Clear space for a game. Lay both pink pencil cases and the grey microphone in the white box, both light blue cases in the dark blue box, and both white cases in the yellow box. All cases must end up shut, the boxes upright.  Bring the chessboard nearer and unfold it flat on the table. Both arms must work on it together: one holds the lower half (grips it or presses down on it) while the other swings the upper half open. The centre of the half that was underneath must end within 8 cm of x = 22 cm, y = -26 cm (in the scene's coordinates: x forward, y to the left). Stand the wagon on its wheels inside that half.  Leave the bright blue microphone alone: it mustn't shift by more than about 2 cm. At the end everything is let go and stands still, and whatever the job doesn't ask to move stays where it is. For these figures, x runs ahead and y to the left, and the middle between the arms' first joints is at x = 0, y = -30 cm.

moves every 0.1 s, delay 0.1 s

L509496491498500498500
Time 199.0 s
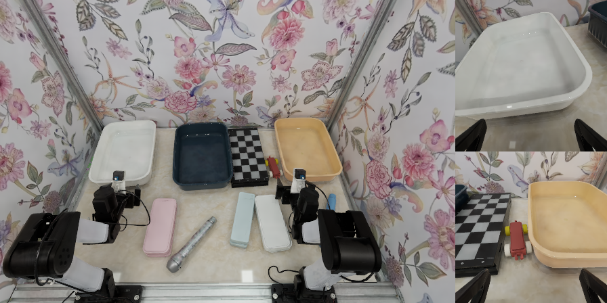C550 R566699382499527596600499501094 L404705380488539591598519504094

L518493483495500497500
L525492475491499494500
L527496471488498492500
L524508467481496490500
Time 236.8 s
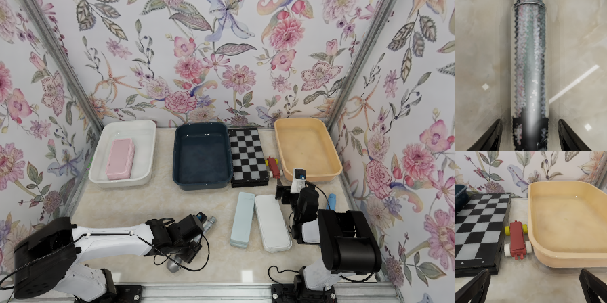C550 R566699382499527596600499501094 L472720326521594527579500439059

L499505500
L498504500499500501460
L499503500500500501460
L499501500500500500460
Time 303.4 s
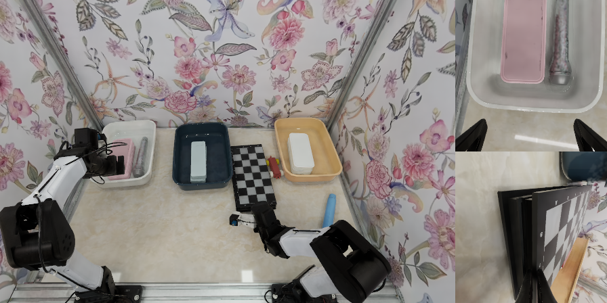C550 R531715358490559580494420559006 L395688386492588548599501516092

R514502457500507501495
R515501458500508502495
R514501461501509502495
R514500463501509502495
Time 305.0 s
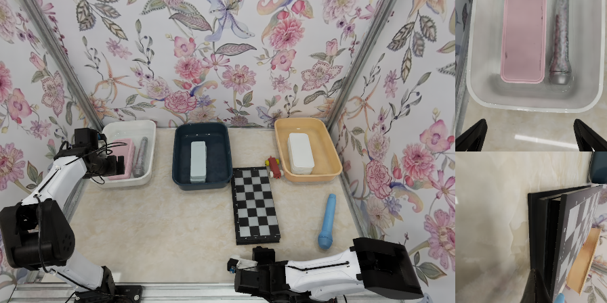C550 R530717325493563577500422563000 L395688386492588547599501516092

R502501497
R503500499
R503499500
R503499500
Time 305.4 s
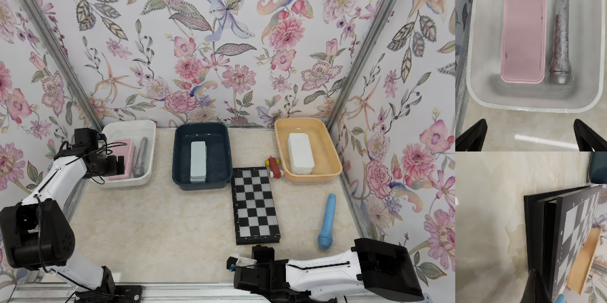C550 R529717324492563577498423564000 L395688386492588547599501516092

R508494502506500498526
R513488505511499496526
R513488510511499496517
R513490514509501496500
R509494516506501495500
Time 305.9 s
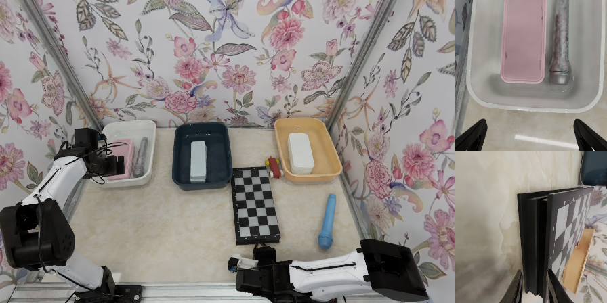C550 R531715325490559580497419559025 L395688386492588547599501516092

R505495517505500496500
R502499516504499497500
R500501514503498498500
R498502509
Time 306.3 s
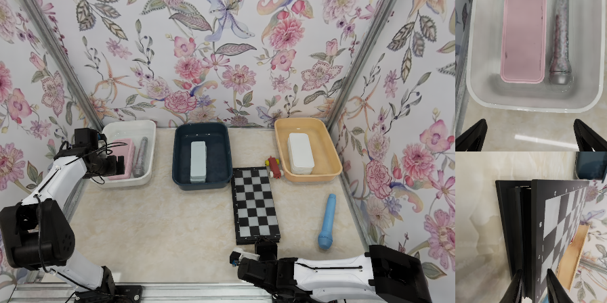C550 R532714330494557582496418557025 L395688386492588547599501516092

R497501505
R498501502
hold
R502504501500500499489
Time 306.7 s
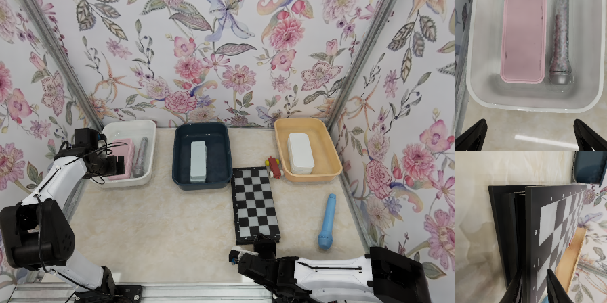C550 R531714331492556582494417556025 L395688386492588547599501516092

R503506501500501499490
R502504501500501500479
R502502501501501500484
R502500501501501500491
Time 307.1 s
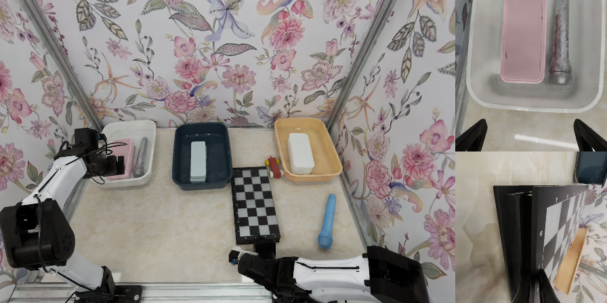C550 R531715331492556582495417556009 L395688386492588547599501516092

R504501501501501499491
R504501501501500499491
R504500496501501500491
R505499491500502501491
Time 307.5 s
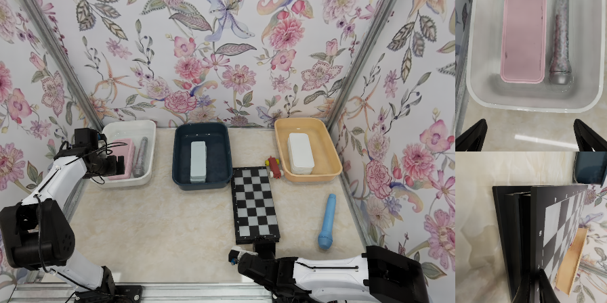C550 R531715332491556582496417556009 L395688386492588547599501516092

R506499487500504502491
R506498485500505504492
R504498485499505504492
R502497485499505504492
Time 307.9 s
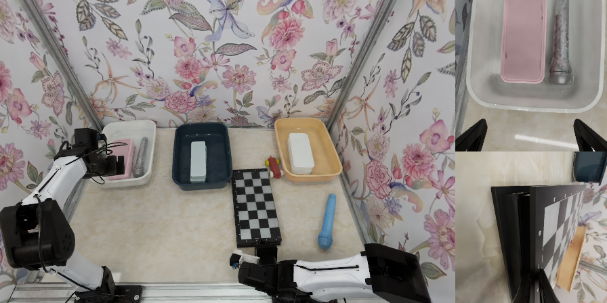C550 R532715327491555583497416555009 L395688386492588547599501516092

R500498486498505504492
R500498486498505503492
R499498486498505504492
R500499485497505503492
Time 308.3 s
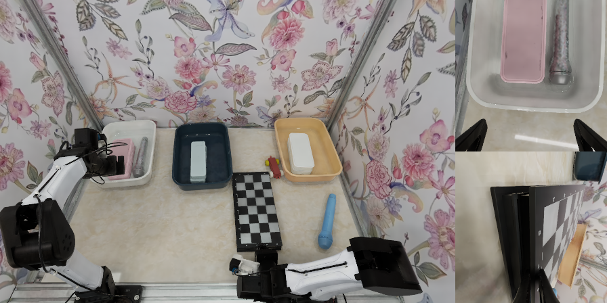C550 R531715324493554584498416554009 L395688386492588547599501516092

R500500484497505503492
R499500483497505503492
R498500482497506503492
R498501481496506503492
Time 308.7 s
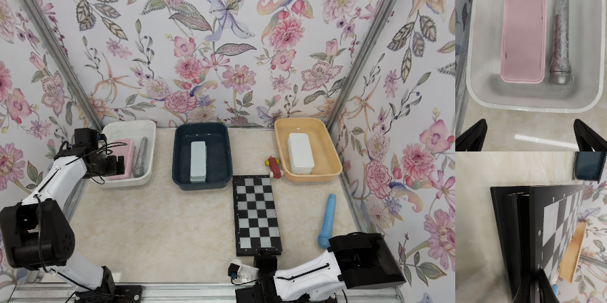C550 R530715319494554584499416554009 L395688386492588547599501516092

R497501479496507503492
R497501478495508502492
R495501475495509502492
R494501475495510501492
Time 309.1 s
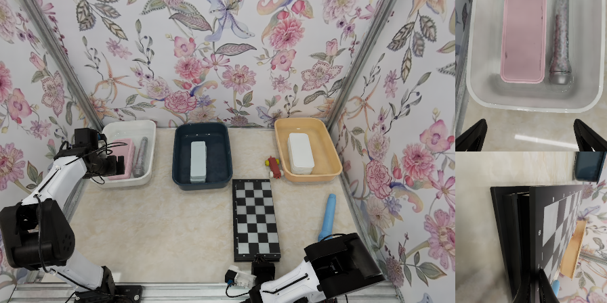C550 R528715314496553584500415553009 L395688386492588547599501516092

R498501480496509501492
R499501482496509501492
R500501484496508500492
R498501484497508500492
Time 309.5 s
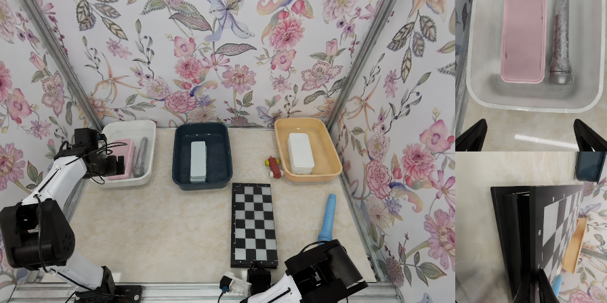C550 R525715310499554584502416554009 L395688386492588547599501516092

R498501486497507500492
R499501487497506499492
R498501488497504499492
R497501487497504498492
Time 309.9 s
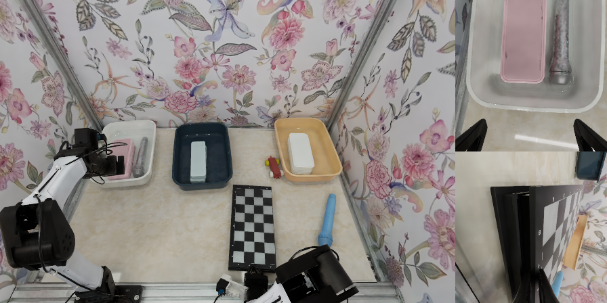C550 R523715307502553585504415553009 L395688386492588547599501516092

R497501488498503498492
R499501489498503498492
R501501491497502498492
R502501493497502498492
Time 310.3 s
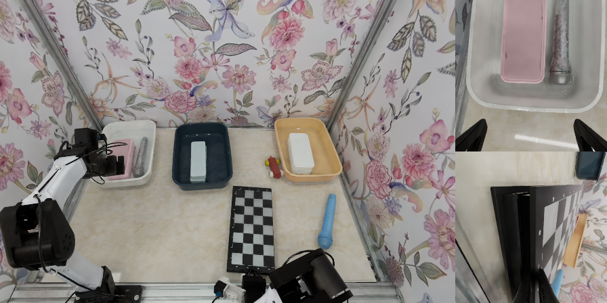C550 R522715306503553585504415553009 L395688386492588547599501516092

R502501493497502498492
R502501493497502498492
R502501493497502498492
R502501494497502498492
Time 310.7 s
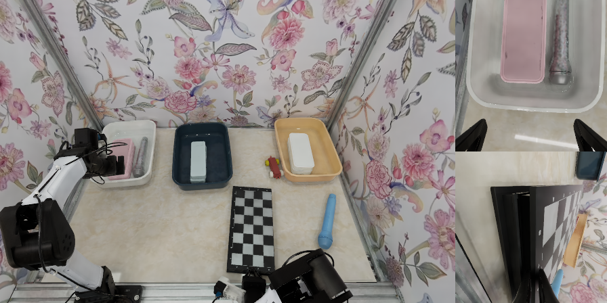C550 R522715305503553585504415553009 L395688386492588547599501516092

R502501496498502498492
R503501497498502498492
R503501498
R504501499
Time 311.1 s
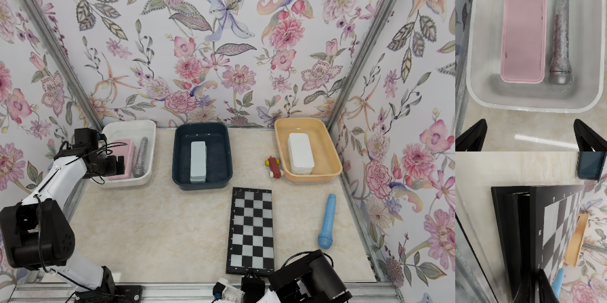C550 R522715304503554584505416554009 L395688386492588547599501516092

R504501500
R504501500
R504501500
R504501500
R504501500
R503501500
R503501500
R503501500
R503501500
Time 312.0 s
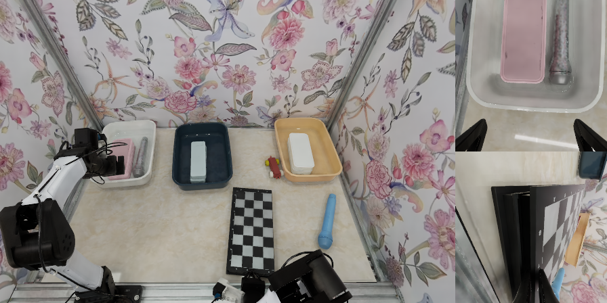C550 R522715304504555584505416554009 L395688386492588547599501516092

R502501500
R502501500
R502501500
R502501500
R502500500
R502500500500500499518
R502500500500500499518
R501500501500500500515
R494495505505496503500
R492494505505496503500
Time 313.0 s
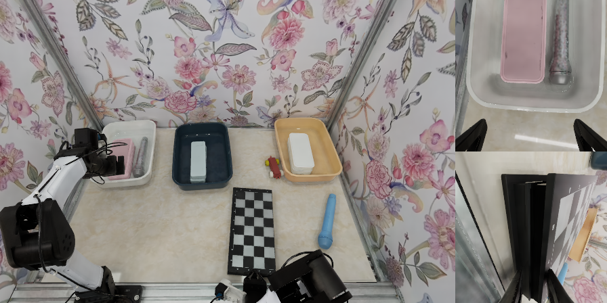C550 R524717303510559580503419559026 L395688386492588547599501516092

R492494505505496503500
R493484499504496503500
R492474492503496504500
R493462494500495505500
R493453498497496506500
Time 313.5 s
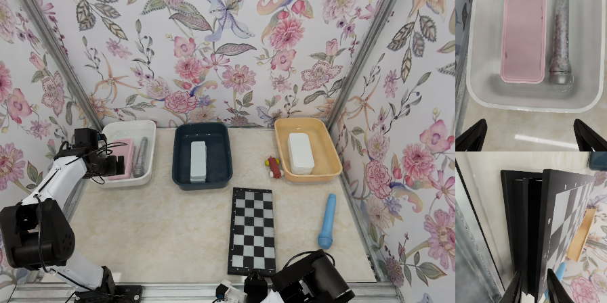C550 R524713301507559580502420559026 L395688386492588547599501516092

R498449506495496506500
R502449511494495503500
R507454519493494502500
R510458523491493502500
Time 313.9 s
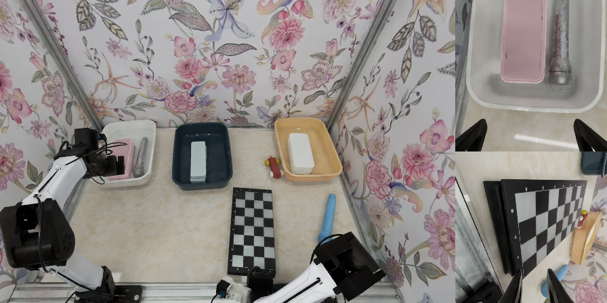C550 R525700302501569572509428569026 L395688386492588547599501516092

R514466528490492502500
R515472530489490503500
R516482532488489503500
R515490533487487504500
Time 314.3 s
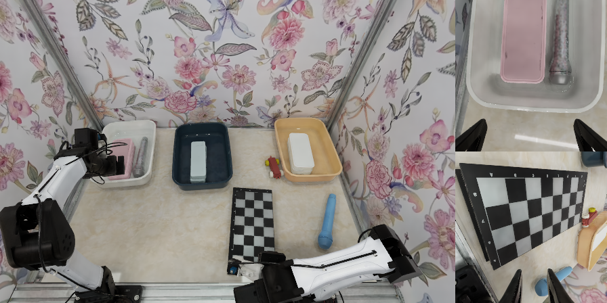C550 R533691312496580559515442580026 L395688386492588547599501516092

R512499532486485505540
R507504532486482506540
R501507532486479508540
R497506534487476511524
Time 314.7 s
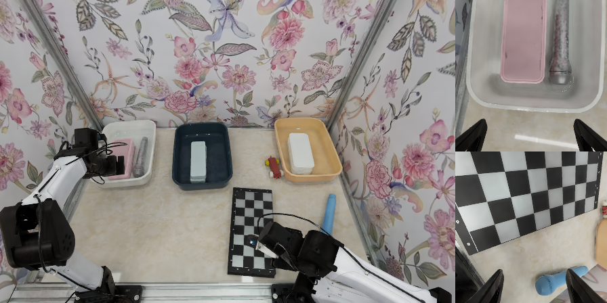C550 R546694321494591541523461589076 L395688386492588547599501516092

R495507536489476513514
R496508538490477513500
R499508541493480514500
R503506544497483513500
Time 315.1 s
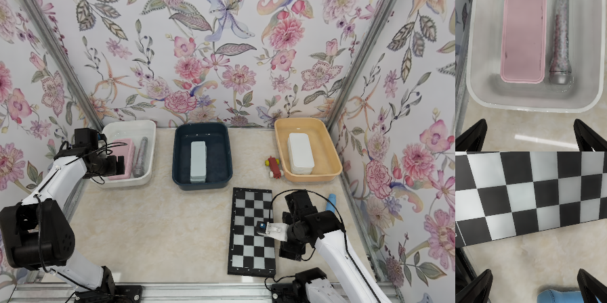C550 R549701327481597515517488598089 L395688386492588547599501516092

R506508545500487512500
R509512544501489510500
R509518539502492508500
R510524536502494506500
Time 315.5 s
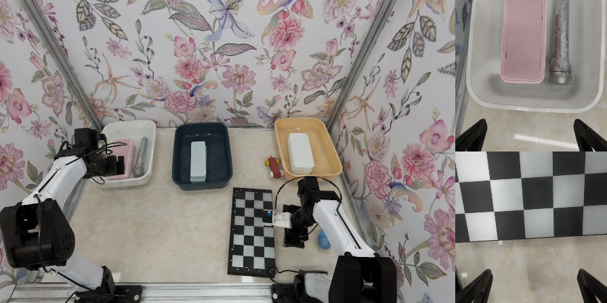C550 R552709335468595501512503599089 L395688386492588547599501516092

R505528530503495503500
R502531527505496502500
R490521523506498500500
R480512518506500500500
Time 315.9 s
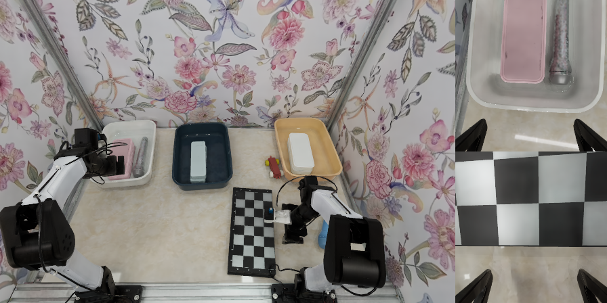C550 R553718340464593496509507599089 L395688386492588547599501516092

R472503517506501499500
R470500515504502499500
R467500514503502499500
R463500512503500500500
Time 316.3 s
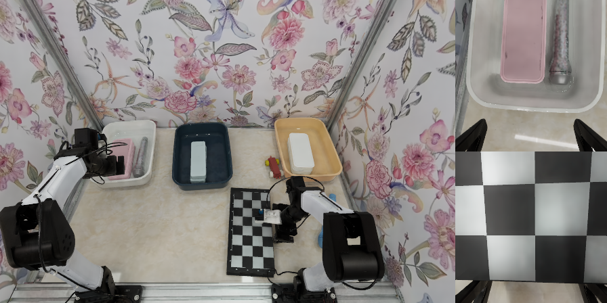C550 R543719341465594496505506600089 L395688386492588547599501516092

R460500513504498500500
R459499515504497500500
R457497518505497501500
R456495521506497501500
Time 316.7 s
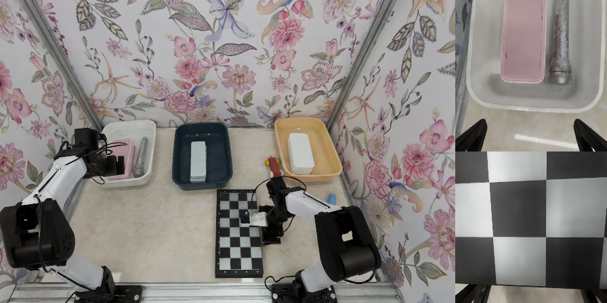C550 R531721339467594492498508600090 L395688386492588547599501516092

R455495521507497501500
R454495521506497502500
R453495520506498502500
R453495520506499502500
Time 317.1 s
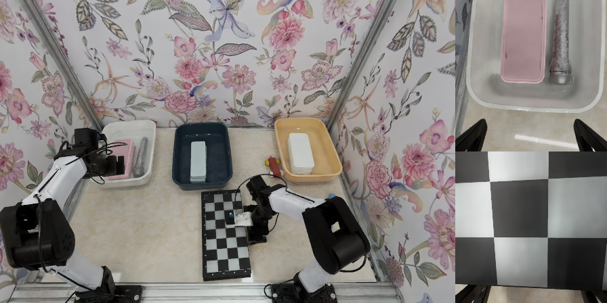C550 R519721339468594489491508599090 L395688386492588547599501516092

R451495519507500502500 L509500490499500498500
R450495517507501502500 L518501479499500496500
R453495516507502503500 L525503469498500493500
R456495516507502503500 L530498465499500491500
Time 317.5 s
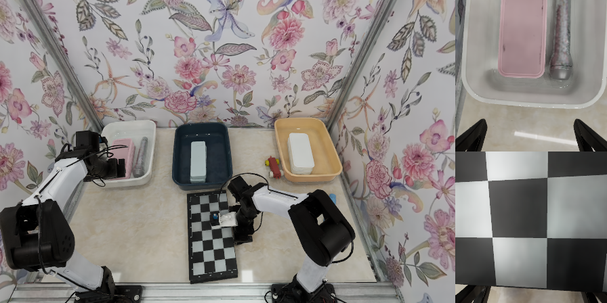C550 R506721339469594488488509599090 L397692381493590544599499516092

R463495516507502504500 L531496467499500488500
R466495517507501504500 L532500467498500486500
R474495517507501504500 L533504466496501485460
R480495518507501504500 L534506464495502483460
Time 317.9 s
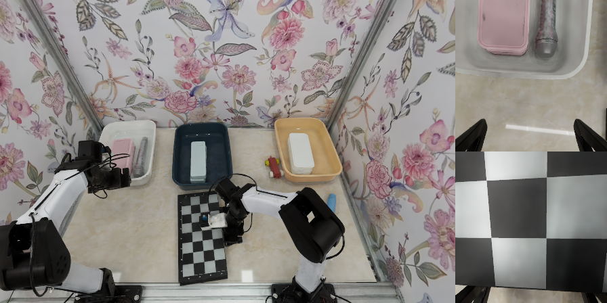C550 R499721338469594488487509599090 L405693370503591542598489516075

R494487518507501504500 L534505464495502482460
R506479519507501504500 L534504464495503481460
R502468515510501503500 L535504464494503480460
R496457509513501502500 L536504464494504479474
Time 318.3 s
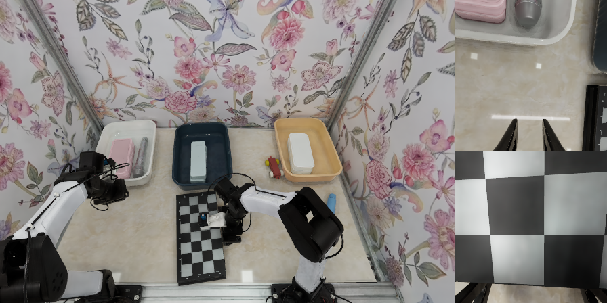C550 R501719339468594489488508599090 L414696360518591536596475515008

R487458497516500500500 L537505463493505479492
R482463490518500498500 L537505463493506478500
R480471486521502497500 L537505463494506478500
R481477485523505496500 L537504463494506478500
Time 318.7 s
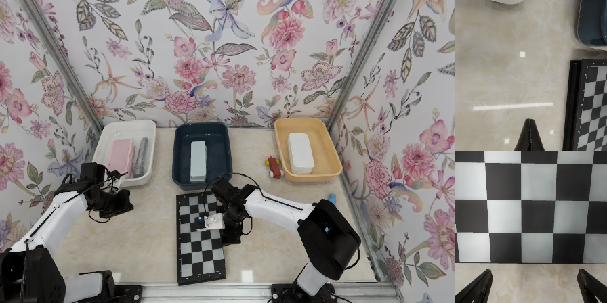C550 R496708333469595499482496598090 L423699349537589528590459513000

R482484485525508496460 L536503463494506478500
R482487486526510496460 L536502464495507479500
R481489488528511497460 L536503463495507479500
R478487490530512499476 L537503463495508480500
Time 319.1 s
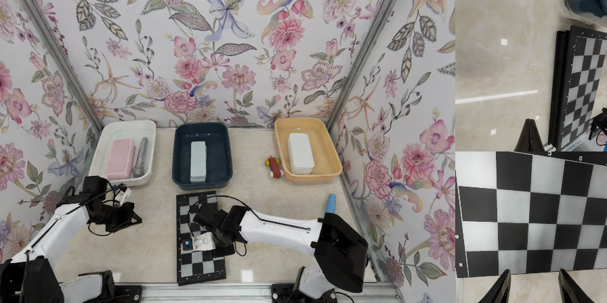C550 R491706320477596515479480596041 L431703338553582520582444512000

R477487490531513501486 L536503464496507481500
R476487490532513502500 L535502465497507482500
R475488491531514502500 L534502467498506483500
R472485490531514503500 L533503469498505484500
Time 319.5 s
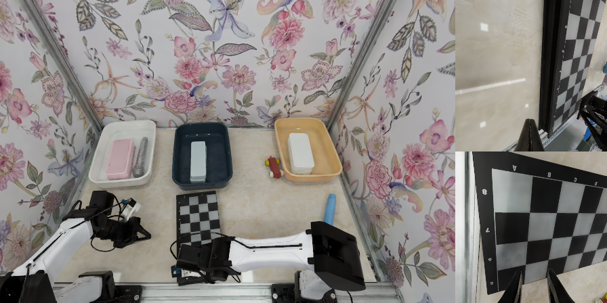C550 R487707309484591538478459588027 L440707326566574512574433510000

R470483489530514506500 L532505471499504486500
R471484487529513507500 L530507472499502488500
R480485496523511507500 L522502484500500490500
R482487497520510507500 L513497495500499492500
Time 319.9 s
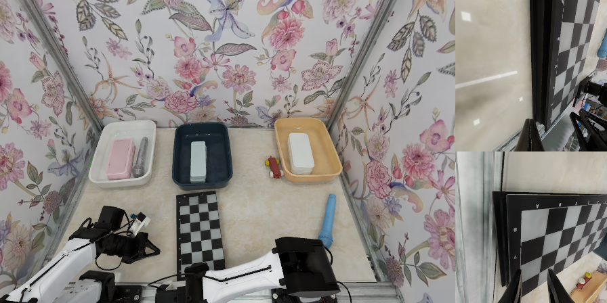C550 R479708300488581558481441579027 L449711316573568507568427506000

R482487496518508507500 L507493504500498494500
R479489493517507507500 L505494502499499496500
R482490494514504507500 L504495500499500496500
R486493498512503507500 L504495500500500496500
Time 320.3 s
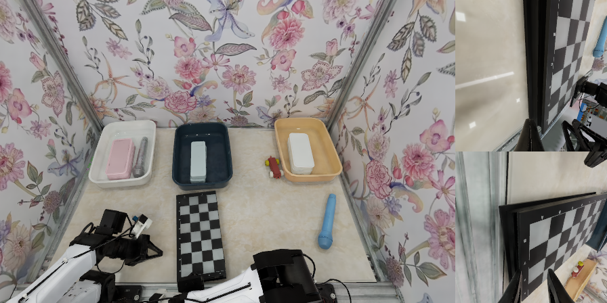C550 R476708296492575566485434573027 L449711317574567509566425508000

R487494502511503506500 L504495500500500497500
R485495501511502506500 L502497500
R484496499510501506500 L501498499
R485496499509501507500
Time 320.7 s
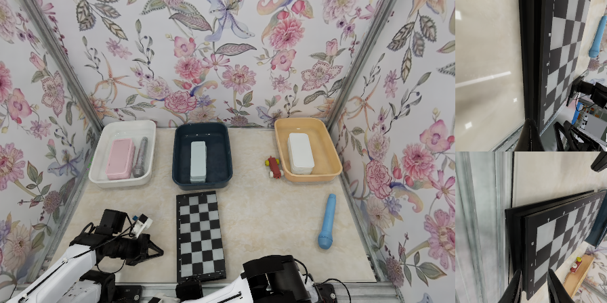C550 R476710295494572569487431571027 L450710317576565508564424508000

R484495500509501507500
R484496499509501507500
R484495500509500507500
R486493501508500507500
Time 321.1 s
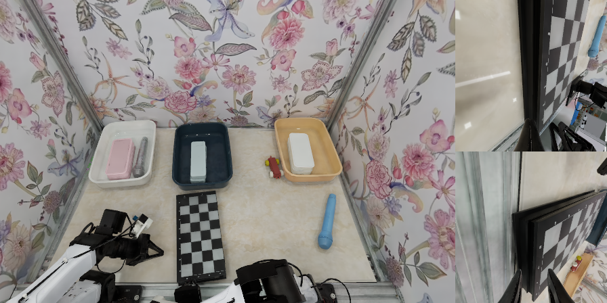C550 R475712294495571570488430570027 L450710317576565508564424508000

R487491503508499506500
R486490504508499506500
R486490504507499506500
R486491504507499506500
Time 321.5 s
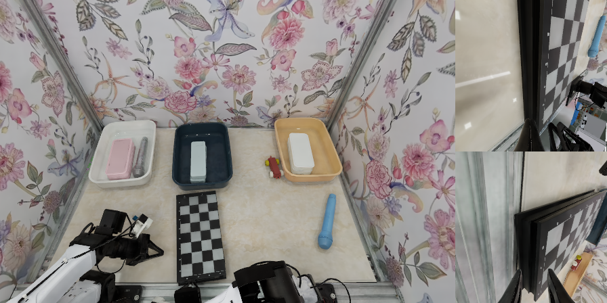C550 R475712294494570571488429569027 L450710317576565508564424508000

R489492504506499506500
R492494503505499504500
R494496502504500503500
R496498501
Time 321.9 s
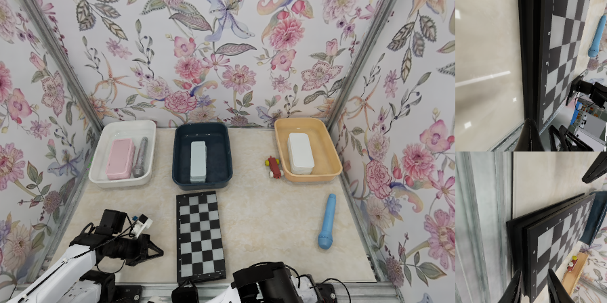C550 R472710294491566575491425565027 L450710317576565508564424509000

R498500500
hold
hold
hold
